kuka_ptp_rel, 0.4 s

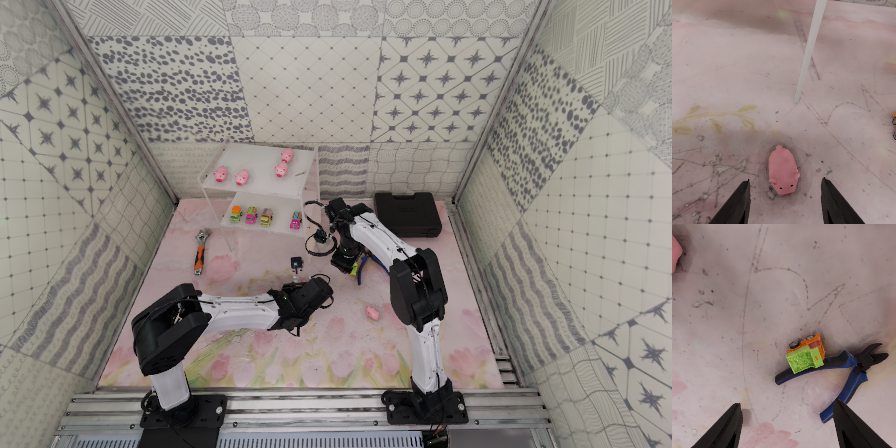R joints 28 119 103 -68 4 -33, 380 -120 105, 11 -1 -99, 86 -50 10, 66. L joints -58 106 59 -10 -44 -49, 317 23 77, 79 4 -62, 8 -100 5, 51. Camera -119 -69 903, 63 -1 -77, -1 -100 1

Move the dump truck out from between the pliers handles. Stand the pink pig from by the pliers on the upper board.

R: PTP_REL {A1 -3.04, A2 8.94, A3 8.92, A4 -2.10, A5 -1.06, A6 -13.60}
R: GRIP(66.5)
L: PTP_REL {A1 -2.86, A2 5.69, A3 3.43, A4 -2.69, A5 -5.14, A6 -5.12}
L: GRIP(51.1)
